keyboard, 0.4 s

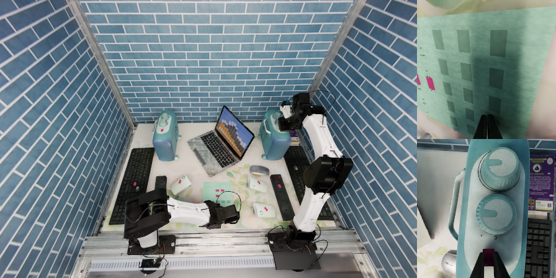R 385 647 620, -5 87 49, 100 0 10, 11. L 26 869 260, 5 91 42, 3 42 -91, 0. Camera 884, 0 77 64, 100 0 0

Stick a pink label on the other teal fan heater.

R> r3 z15
